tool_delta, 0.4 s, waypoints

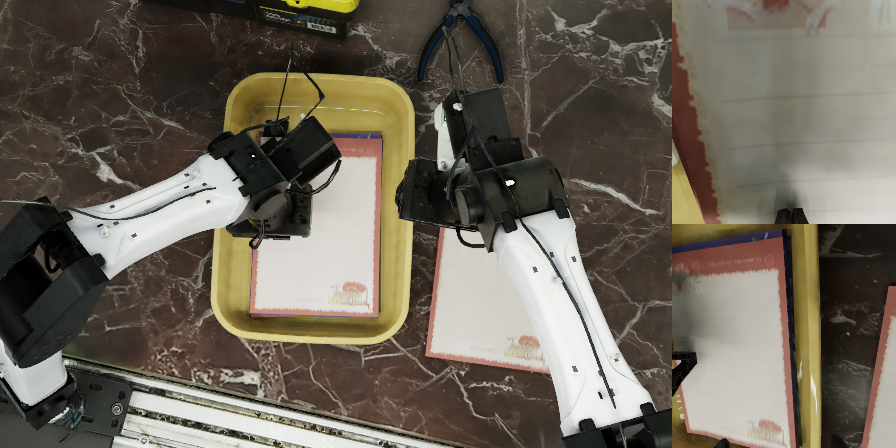R 97 923 226, -33 92 20, 93 35 -9, 45. L -74 1047 221, 9 100 -2, 99 -9 -5, 0. Camera 1078, 0 98 21, 100 0 0

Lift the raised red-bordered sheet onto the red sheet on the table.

R500502527500500500501 L502516516492500500500
